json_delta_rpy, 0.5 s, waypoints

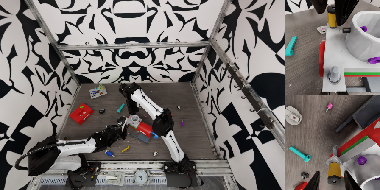R 327 -4 162, 4 5 -100, -96 -28 -5, 38. L 245 40 101, 74 -45 -51, -52 -86 1, 10. Camera -133 -87 921, 62 1 -78, 0 -100 -2

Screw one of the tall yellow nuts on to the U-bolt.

{"right": {"position": {"x": -0.5, "y": -3.6, "z": -0.8}, "rotation": {"roll": -3.4, "pitch": -0.8, "yaw": 46.5}, "grip": 0.43}, "left": {"position": {"x": 0.0, "y": 0.2, "z": -0.1}, "rotation": {"roll": 0.5, "pitch": 0.0, "yaw": 0.1}, "grip": 0.00}}
